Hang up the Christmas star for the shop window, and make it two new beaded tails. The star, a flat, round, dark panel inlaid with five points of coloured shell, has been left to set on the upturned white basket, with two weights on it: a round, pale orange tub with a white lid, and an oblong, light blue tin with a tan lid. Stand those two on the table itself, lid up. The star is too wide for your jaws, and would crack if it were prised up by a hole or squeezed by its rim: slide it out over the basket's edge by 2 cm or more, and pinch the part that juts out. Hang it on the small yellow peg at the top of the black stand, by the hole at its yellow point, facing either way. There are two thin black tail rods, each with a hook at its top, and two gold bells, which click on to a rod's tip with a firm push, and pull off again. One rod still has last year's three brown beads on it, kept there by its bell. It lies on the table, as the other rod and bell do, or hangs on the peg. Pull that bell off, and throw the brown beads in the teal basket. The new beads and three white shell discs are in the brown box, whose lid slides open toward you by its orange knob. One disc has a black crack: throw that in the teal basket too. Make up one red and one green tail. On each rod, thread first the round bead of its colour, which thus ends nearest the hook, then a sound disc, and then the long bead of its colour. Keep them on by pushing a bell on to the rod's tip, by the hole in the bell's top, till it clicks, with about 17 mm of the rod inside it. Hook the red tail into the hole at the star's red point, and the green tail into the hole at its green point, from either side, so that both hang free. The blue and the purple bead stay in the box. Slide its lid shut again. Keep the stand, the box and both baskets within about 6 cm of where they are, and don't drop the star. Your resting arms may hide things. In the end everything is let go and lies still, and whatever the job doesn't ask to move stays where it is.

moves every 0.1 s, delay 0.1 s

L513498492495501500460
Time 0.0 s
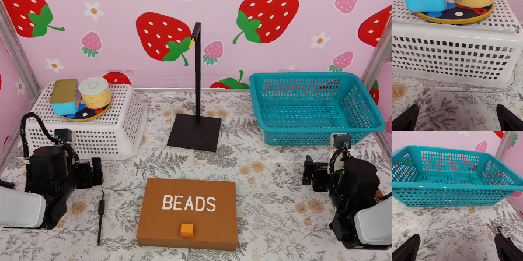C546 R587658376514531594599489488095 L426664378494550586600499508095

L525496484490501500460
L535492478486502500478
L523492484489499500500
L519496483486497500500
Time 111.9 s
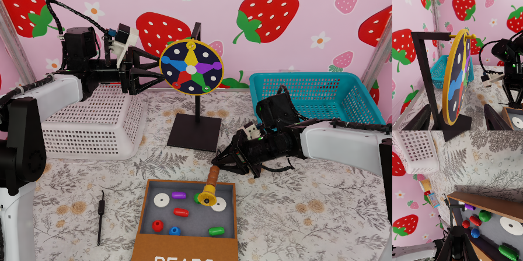C546 R512652367421559514554579471014 L481615410599504511511500401065

R493500517503505500490 L476490489500494500500
R498498516503505500490 L479486483498493501500
R499498515503504500490 L483485479495493502500
R499499514503503500490 L497491473488495504500
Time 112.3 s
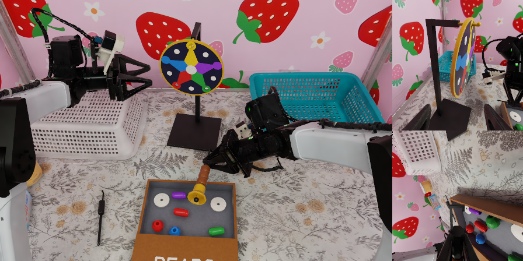C546 R509653368421560515554579470014 L473617409598505517517495402065

R499499513503503500490 L508500469481496505500
R499499511502502500490 L514509465475496506500
R500500507 L516516462471496507500
R500500504 L518517461470496507500
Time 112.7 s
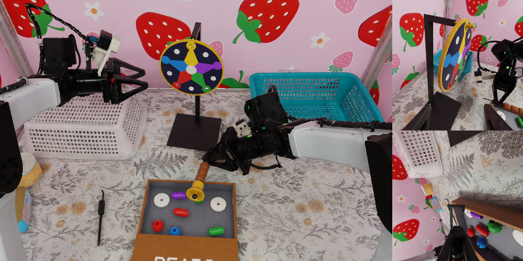C546 R508652370421559518553579471014 L473617402597512520522481404065

L517517461470496508500
L516516460470496508500
L515516460469496508500
L515516459469496508500
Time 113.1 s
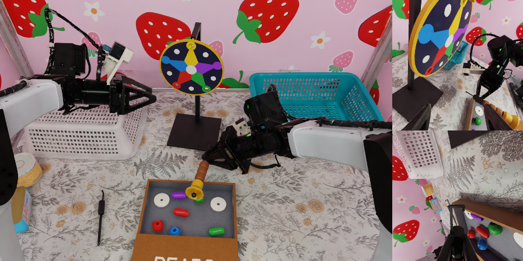C546 R508652371422559518553579471014 L477621393596523517526459413065

L514517459469496508500
L514517458469495508500
L513516458468495508500
L513516458468495508500
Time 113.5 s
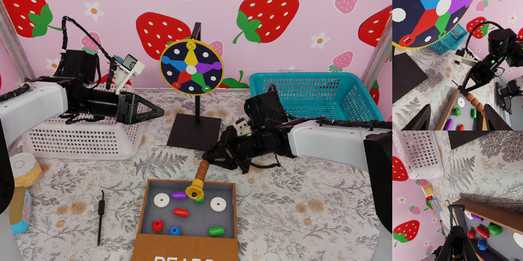C546 R508652371422559518553580471014 L482627383593534512531439427065

L512515459469496508500
L512516457468496508500
L512516457468496508500
L512515456468495508500
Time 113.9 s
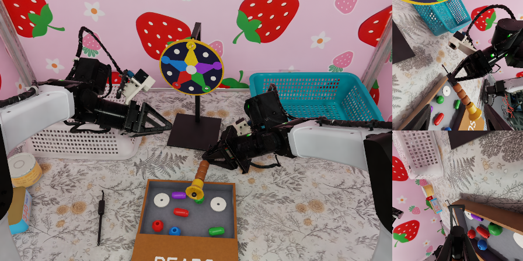C546 R508652371422559518553580471014 L486631374591542504538424447065

L511515456469495508500
L510514456469495508500
L510514457469496508500
L506510466477497507500
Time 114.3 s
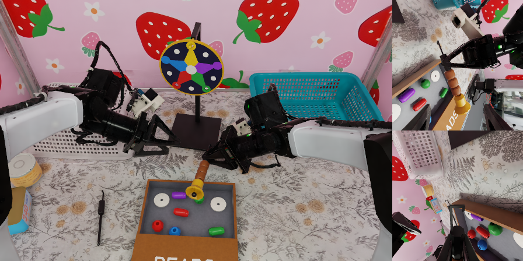C546 R508652371422559518553579471014 L490636365588547495544415471065

L506509467478497507500
L505509469479497506500
L506509468479497506500
L503506473484498505500
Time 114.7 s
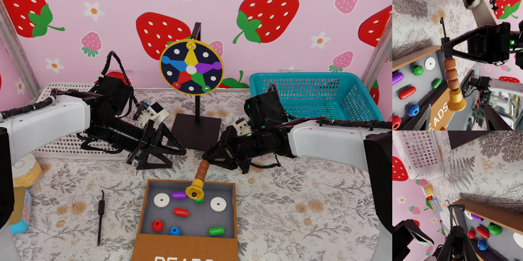C546 R508652371422559518553579471014 L492639359586549488548413488065

L504505477489498504500
L505505481492499504500
L507506482494499503500
L507504484495500503500
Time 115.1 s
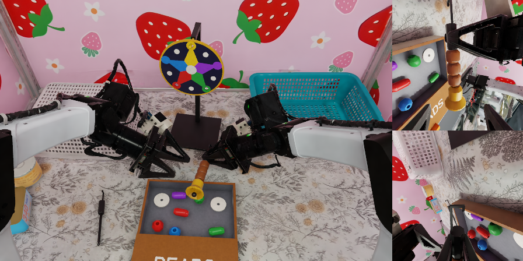C546 R508652371422559518553579471014 L494641355585550484550414497065

L506505485496499503500
L506504486496499502500
L506505486496500502500
L503502488497500502500
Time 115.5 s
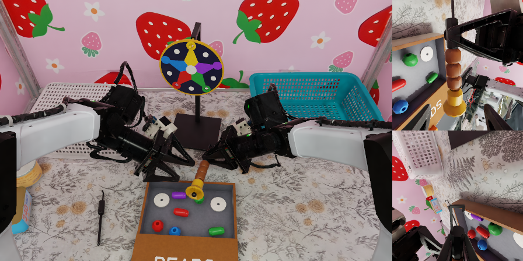C546 R508652371422559518553579471014 L497643354585550483551414499065

L501501489498500502500
L500501489498500502500
L499501489498500502500
L499501488497500502500
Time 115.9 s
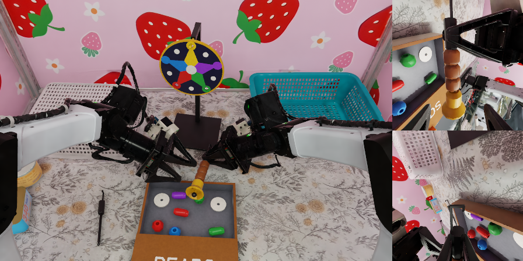C546 R508652371422559518553579471014 L498643354585550483551414499065

L499502488497500503500
L499501490498500502500
L499499493
L499499496
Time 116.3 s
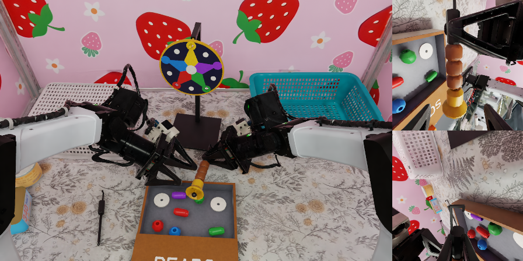C546 R508652371422559518553579471014 L498643352584551483552414500065

L499500498
hold
hold
hold
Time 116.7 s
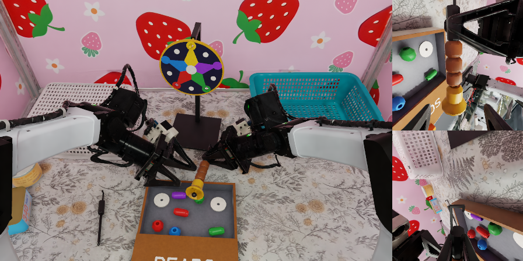C546 R508652371422559518553579471014 L497643351584551483552415501065

hold
L504504500501500500480
L508508500502499500480
L511510500503499499489
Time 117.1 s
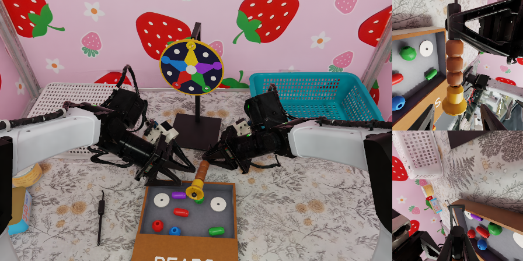C546 R508652371422559518553579471014 L498644350584552482553415501051

L512507503504499499500
L509502507505499498500
L509500508504499498500
L509502506503499498500
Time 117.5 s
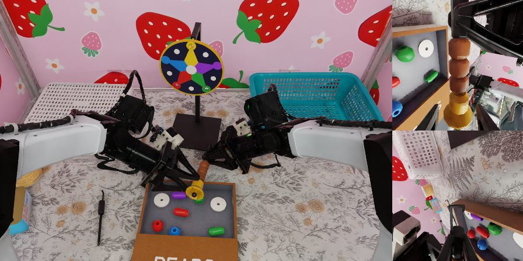C546 R508652371422559518553579471014 L500646349584552483553415501046

L508503504
L509504503
L509504504
L508505505
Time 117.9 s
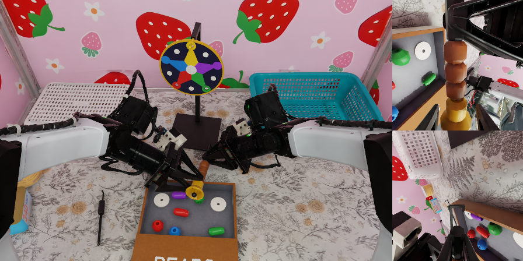C546 R508652371422559518553579471014 L502647349584551483552415500046

L506504505
L503504505
L502505505
L502505504
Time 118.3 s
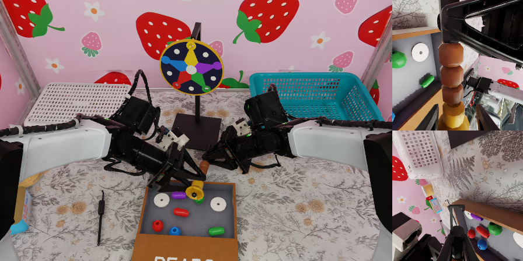C546 R508652371422559518553579471014 L504647349584551484552414500046

L502504504
L502504504
L501505503
L501504502
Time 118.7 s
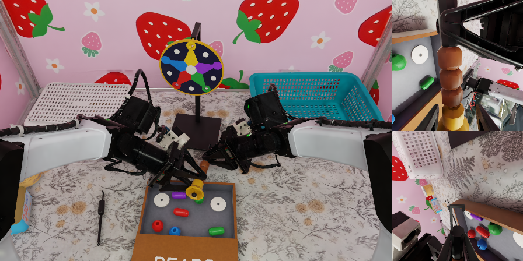C546 R508652371422559518553579471014 L504647350585551485551414499046

L500502501
hold
hold
hold
L500499500500500500476
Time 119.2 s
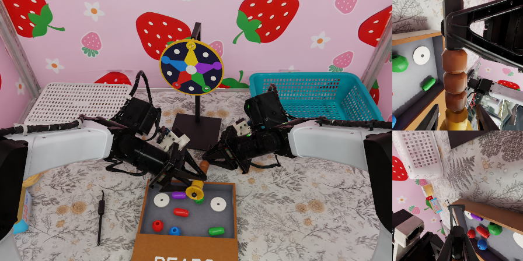C546 R508652371422559518553579471014 L504648350585551484552414499046

L500499500500500500476
L500499500500500500487
hold
hold
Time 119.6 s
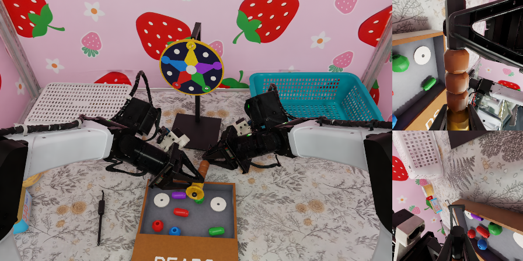C546 R508652371421559518553580471014 L504648350584551484552415500025

hold
R502500503501501500490 L501499498500500500507
R503500506502502499490 L501499496499501500500
R504499508502503499490 L500499494498501500500
R505499510503504499490 L500499493497501500500
R506498512504504499490 L500499491496502500500
R507498514504505498490 L500499489495502500500
R507498516505505498490 L500499488495502500500
R508499517505505498490 L500499486495502500500
R508499517505505498490 L500499486495502500500
R507499517505505498490 L499499486495502500500
R508498517505505498490 L499499486495502500500
R508498517505505498490 L499499486495502500500
R508498517505505498490 L499499486495502500500
R508498516505505498490 L499499486495502500500
R507498515505505498490 L499499486495502500500
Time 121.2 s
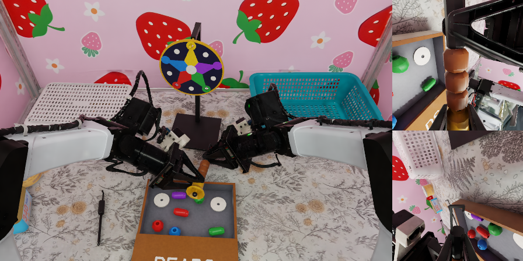C546 R509652372421559518553580471014 L504648350584551485552415499025

R505498513504504499490 L500498488496502499500
R497497502 L500495498
R493501493 L500493506503499498500
R493503490497497501490 L500494507503499498500
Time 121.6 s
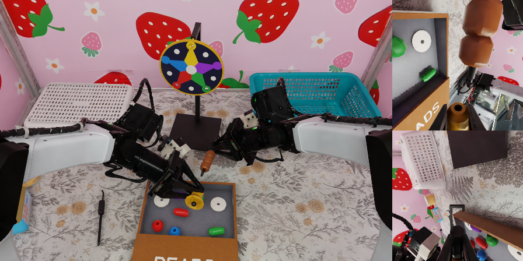C546 R513651378424559528553580472014 L504649344583551478553415504025

R494503491497497501490 L501496506503499499500
R496503492497498501490 L501497506
R498503494497499501490 L501498506
R499503494 L501498506
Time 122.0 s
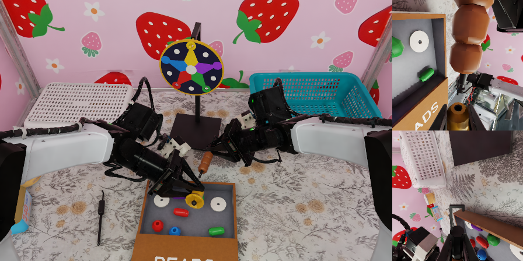C546 R511651377424559526553580473014 L504649345584551479552415504025

R500503495 L500498505
R500503495 L500499504
R501503496 L500499504
R501504497 L500499503
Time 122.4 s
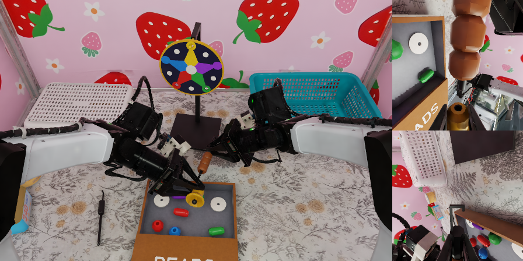C546 R511651377423559525552581472014 L504648345584550480552415503025

R501503497 L500499503
R501502498 L500499502
hold
hold
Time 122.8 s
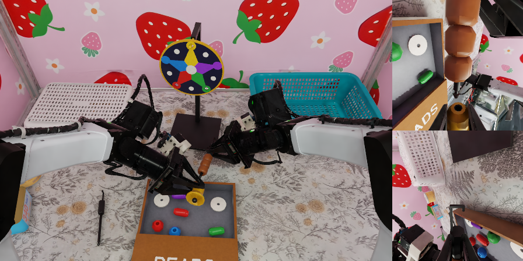C546 R511652376423559525553580472014 L504648346584550480552414502025

hold
R508494512501502500490 L499501497
R515488523502504501490 L498500493
R521482535503506502490 L497500489
R520480536505505502490 L497501488
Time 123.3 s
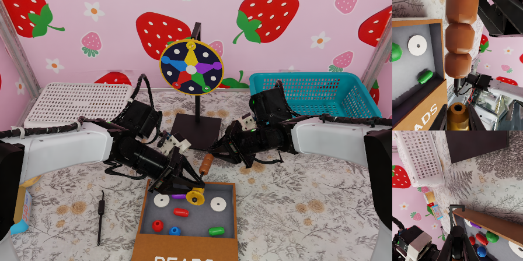C546 R513652378424559525552580469014 L504647346584550481551414502025

R520477537506505502490 L496505485
R519477535505504502490 L496508484
R521476539505504503490 L496508482497501502500
R519479533505504502490 L497507484
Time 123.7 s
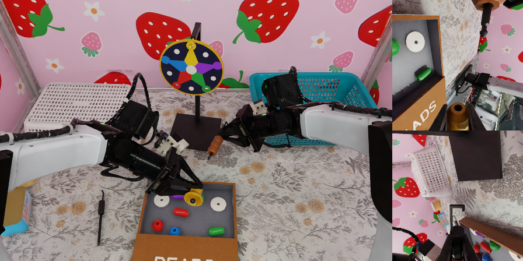C546 R519647388424557532548582468014 L503646344585550482551414501025

R521481533505504502490 L498507487
R522481533505504502490 L499508489
R525478539506505503490 L499509490
R523480533506505502490 L499509490
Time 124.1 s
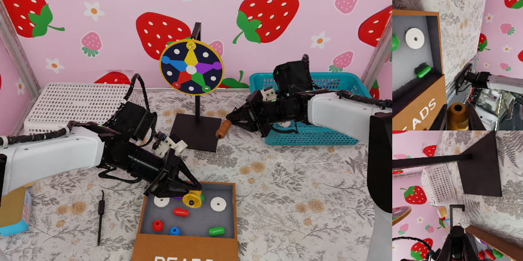C546 R525643398425554537544584468014 L503645343585550482551414501025

R524482532505505502490 L499509490
R524482533505505503490 L499508492
R528482538506506503490 L500504496
R526484532505506503490
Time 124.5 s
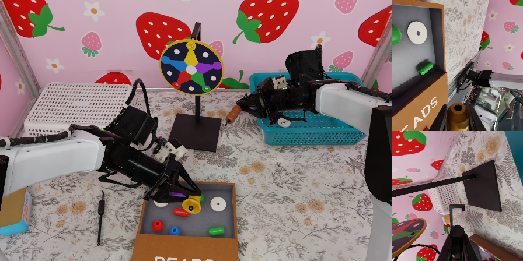C546 R532639407426551544540586468014 L502647341584550480552415503025

R529485532505507503490
R529484533506507504490
R532483538507508504490
R529484534507507503490
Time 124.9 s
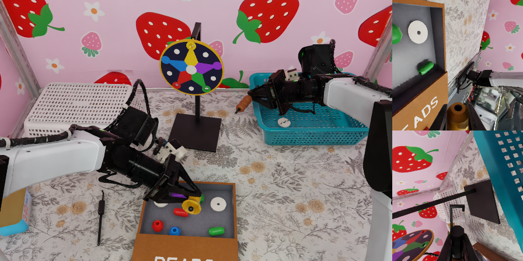C546 R541638416428549549536587466014 L502647340584551480552415503025

R530483534508508503490
R531482534509507503490
R535482538510508504490
R532483534509507503490
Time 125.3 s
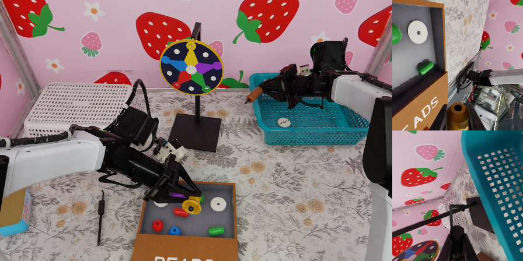C546 R550638424431546556531589465014 L502647340584551480552415503025

R534486532509508503490
R535488531509508503490
R539488534510508503490
R535488530510507503490
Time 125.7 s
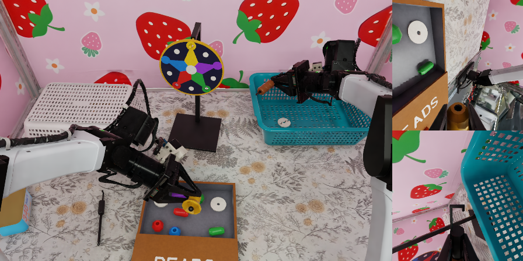C546 R559639432434542562525590466014 L502647340584551480552415503025

R538491528510508502490
R538493526511508502490
R541494528511509502490
R536492525511508502490
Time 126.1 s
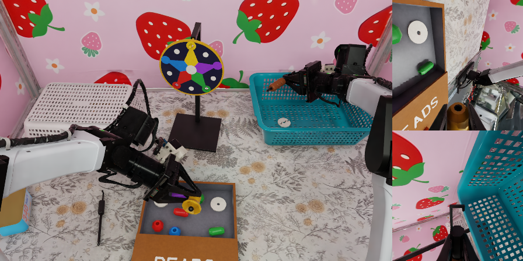C546 R570642438438538568520592466014 L502647340584551480552415503025

R539494523511508501490
R540494523513508500490
R541494524514507500490
R537492522516506496490
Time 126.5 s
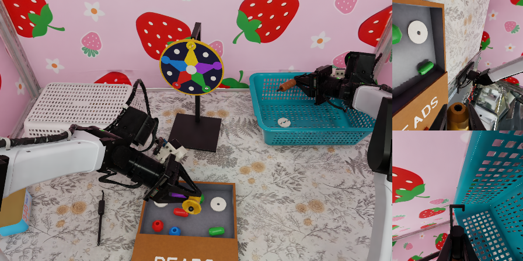C546 R580647442442534574515594468014 L502647340584551480552415503025

R532488520518504492490
R516478516520500485490
R505470514523496479490
R499466511525494475490
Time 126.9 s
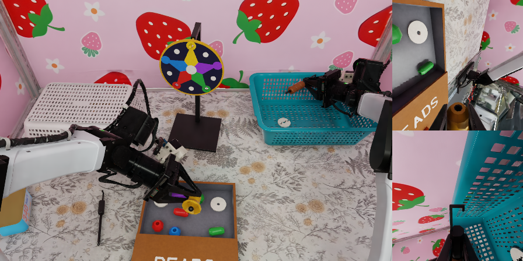C546 R588650445446531578518595475014 L502647340584551480552415503025

R497467510525494474490
R495466509525494473490
R495463509525494472490
R496461508526495472490
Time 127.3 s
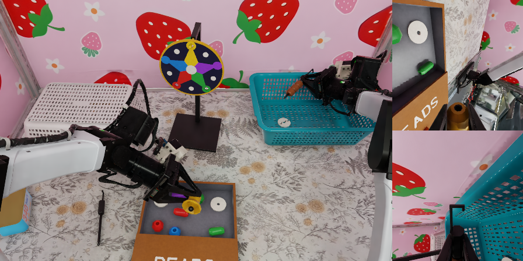C546 R585649446445530578538592491014 L502647340584551480552415503025

R496458507526495471490
R495458505526495471490
R494456503526495471490
R493455500526495472490
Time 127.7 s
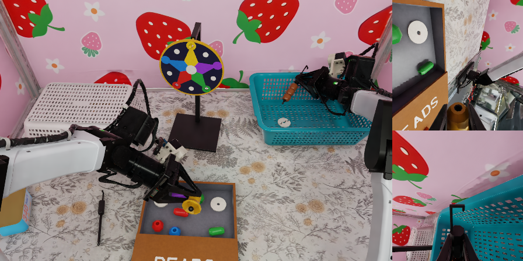C546 R582648446444531577558581509014 L502647340584551480552415503025

R491456497526495472490
R490460495526496472490
R490463496527496472490
R489465497527496472490
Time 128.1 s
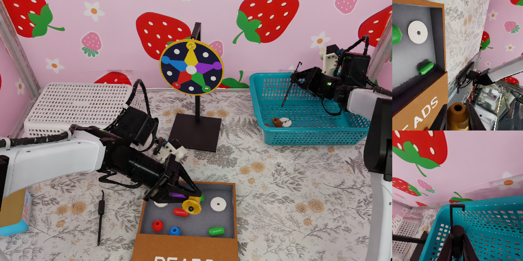C546 R577646444444531577572564526014 L502647340584551480552415503025

R490465497527496472490
R491464497527496473490
R492462498526496474490
R496461500523498479490
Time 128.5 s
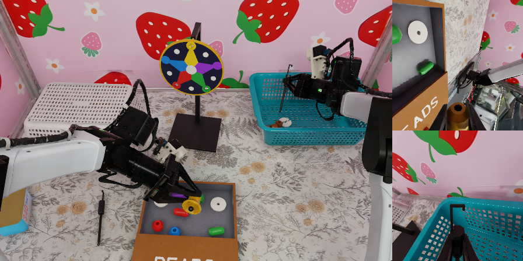C546 R571647441444532577581542541014 L502647340584551480552415503025

R498462501522499482490
R499464501520499484490
R499465500519499484490
R498465500518500485490
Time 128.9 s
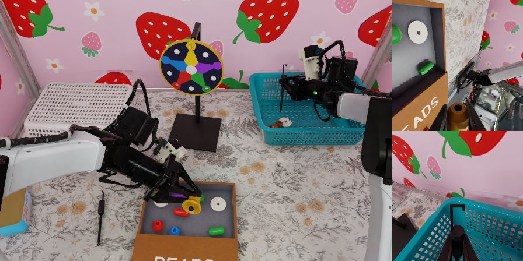C546 R568646440445531577583524550014 L502647340584551480552415503025

R497465500518500485490
R497464500518499486490
R500464502516500489490
R504466503514502492490
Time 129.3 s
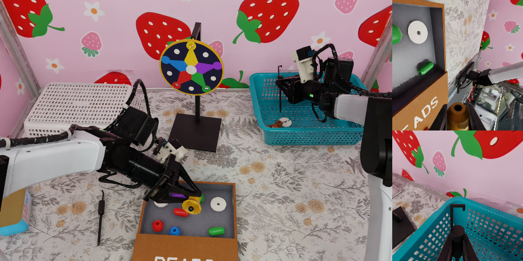C546 R565646439444532577583511555014 L502647340584551480552415503025

R506466504512503495490
R506467503511503496490
R506466504510503497490
R505466503510503497490
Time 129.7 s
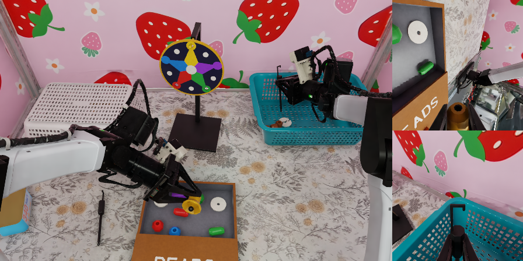C546 R565645439445531577583507556014 L502647340584551480552415503025

R505469503509503498490
R504478503506502498490
R502492502
R501504501
